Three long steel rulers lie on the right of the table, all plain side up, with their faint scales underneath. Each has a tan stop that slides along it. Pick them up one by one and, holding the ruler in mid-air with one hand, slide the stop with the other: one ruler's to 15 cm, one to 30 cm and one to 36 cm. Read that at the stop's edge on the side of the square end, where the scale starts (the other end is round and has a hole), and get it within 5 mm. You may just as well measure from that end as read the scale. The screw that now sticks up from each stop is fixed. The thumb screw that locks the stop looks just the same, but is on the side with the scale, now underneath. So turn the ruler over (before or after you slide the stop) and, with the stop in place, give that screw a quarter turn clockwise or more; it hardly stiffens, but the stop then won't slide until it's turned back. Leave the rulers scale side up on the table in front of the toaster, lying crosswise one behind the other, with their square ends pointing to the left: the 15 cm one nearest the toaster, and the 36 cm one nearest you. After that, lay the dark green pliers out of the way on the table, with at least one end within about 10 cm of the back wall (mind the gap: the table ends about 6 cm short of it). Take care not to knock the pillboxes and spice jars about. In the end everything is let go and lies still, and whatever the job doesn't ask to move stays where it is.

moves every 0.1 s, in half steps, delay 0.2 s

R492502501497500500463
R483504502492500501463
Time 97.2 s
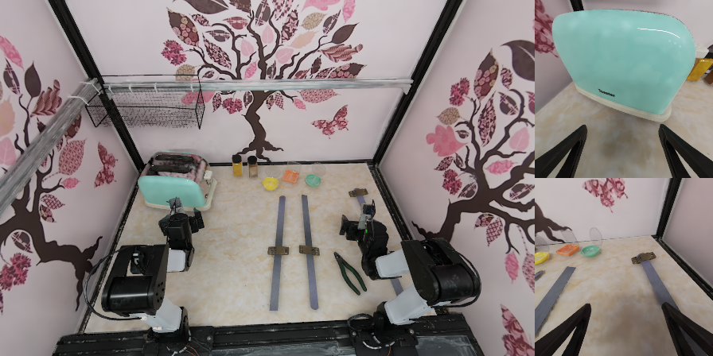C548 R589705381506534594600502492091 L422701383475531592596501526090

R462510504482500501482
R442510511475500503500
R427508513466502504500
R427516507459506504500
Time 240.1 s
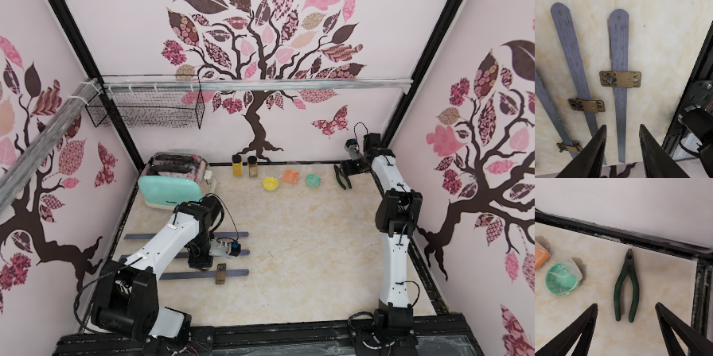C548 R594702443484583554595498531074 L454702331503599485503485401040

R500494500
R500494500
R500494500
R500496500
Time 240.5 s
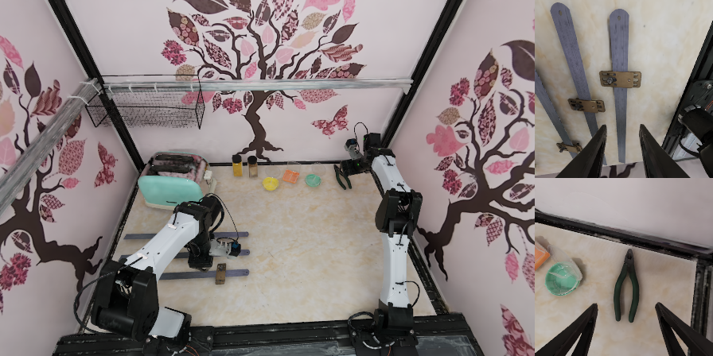C548 R594702443484583554595498531074 L454702331503599485503485401040

hold
hold
hold
hold
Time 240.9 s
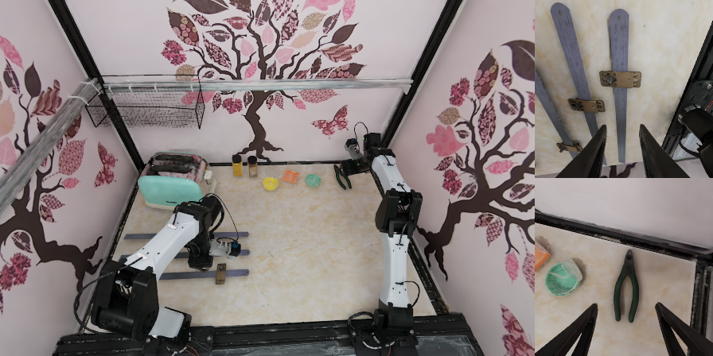C548 R594702443484583554595498531074 L454702331503599485503485401040

done
